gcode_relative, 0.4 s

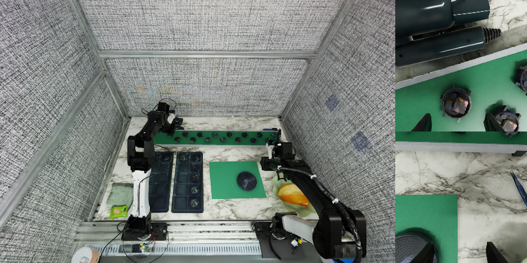R 297 -304 114, 55 0 -84, 0 -100 0, 52. L 547 239 78, 37 -10 -92, -31 -95 -2, 51. Camera -131 69 885, 64 -1 -77, -1 -100 1

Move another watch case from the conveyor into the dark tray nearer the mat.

T1 G91 G1 X0.0 Y0.0 Z0.0 A0.0 B0.0 C0.0 S52.0
T2 G91 G1 X-0.4 Y0.3 Z-0.6 A0.0 B0.1 C0.1 S51.5
